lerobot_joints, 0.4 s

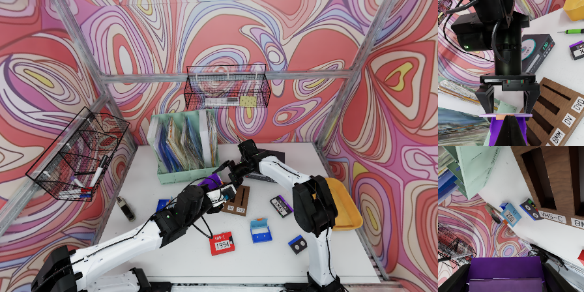R joints 26 121 97 -37 -51 76, 386 29 150, -6 84 -54, -61 -46 -65, 70. L joints -49 71 45 7 -11 41, 291 19 235, 76 -56 -33, -61 -43 -66, 0. Camera -89 3 843, 70 3 -71, 1 -100 -3
{"right_j1.pos": 25.8, "right_j2.pos": 120.8, "right_j3.pos": 96.7, "right_j4.pos": -37.0, "right_j5.pos": -51.5, "right_j6.pos": 76.3, "right_grip.pos": 78, "left_j1.pos": -48.8, "left_j2.pos": 71.2, "left_j3.pos": 44.7, "left_j4.pos": 6.8, "left_j5.pos": -11.2, "left_j6.pos": 40.7, "left_grip.pos": 0}

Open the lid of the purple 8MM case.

{"right_j1.pos": 25.8, "right_j2.pos": 120.8, "right_j3.pos": 96.7, "right_j4.pos": -37.0, "right_j5.pos": -51.5, "right_j6.pos": 76.3, "right_grip.pos": 32, "left_j1.pos": -43.7, "left_j2.pos": 70.1, "left_j3.pos": 40.1, "left_j4.pos": 11.7, "left_j5.pos": -6.2, "left_j6.pos": 42.2, "left_grip.pos": 0}
